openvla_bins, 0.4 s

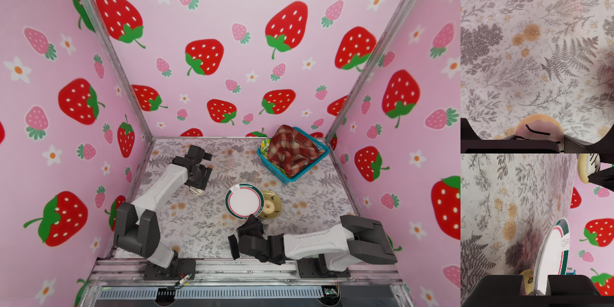R 96 273 808, -34 -31 89, -15 -92 -37, 2. L -155 156 861, 6 29 95, 95 27 -14, 57. Camera 890, 0 -64 -77

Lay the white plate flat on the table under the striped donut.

84 132 140 129 112 110 0 128 128 128 128 128 128 176
